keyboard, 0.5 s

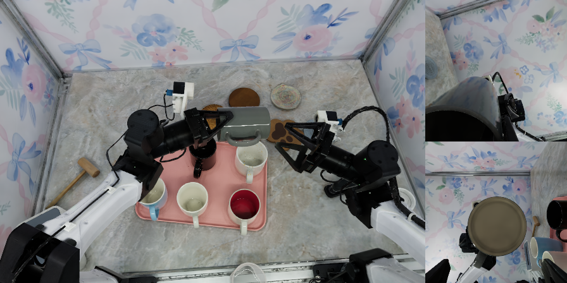R 166 576 307, -88 -3 47, -3 100 0, 92. L 29 534 336, 92 -3 39, 7 -97 -24, 8. Camera 834, 0 89 46, 100 0 0

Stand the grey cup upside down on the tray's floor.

R> a12 f2 w24 L> x8
